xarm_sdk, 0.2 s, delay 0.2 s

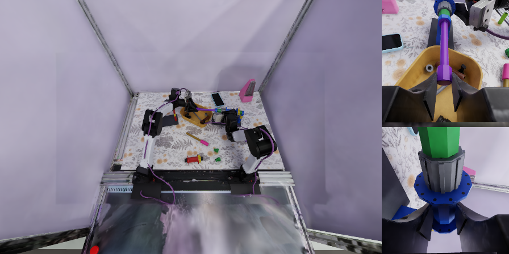R 443 -273 125, 96 -8 -25, 25 -3 97, 34. L 474 -14 123, -14 -98 -11, -98 13 13, 25. Camera -174 11 958, 51 2 -86, 1 -100 -2
right.set_servo_cartesian([443.1, -272.7, 125.3, 104.8, -0.3, 84.9])
right.set_gripper_position(328)
left.set_servo_cartesian([473.7, -14.5, 122.6, 131.3, -80.4, -49.1])
left.set_gripper_position(239)

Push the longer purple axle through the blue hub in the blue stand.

right.set_gripper_position(0)
left.set_servo_cartesian([473.8, -36.2, 127.0, 134.3, -80.6, -51.8])
left.set_gripper_position(0)
